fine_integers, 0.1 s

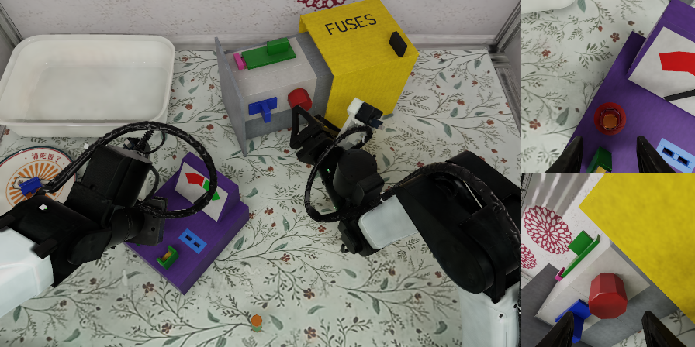R 469 -91 106, 95 31 0, 22 -67 -71, 60. L 281 187 103, 50 -8 -86, -15 -99 0, 47. Camera 15 5 708, 49 -1 -87, -1 -100 0
46853,-9066,10643,-17692,4177,-15432,5985,28133,18729,10272,29835,-2263,8073,4654

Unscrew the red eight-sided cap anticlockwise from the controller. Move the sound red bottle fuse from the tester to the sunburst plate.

49406,-8248,10773,-17667,4211,-15476,5989,29319,18552,8234,29875,-2179,7965,4551
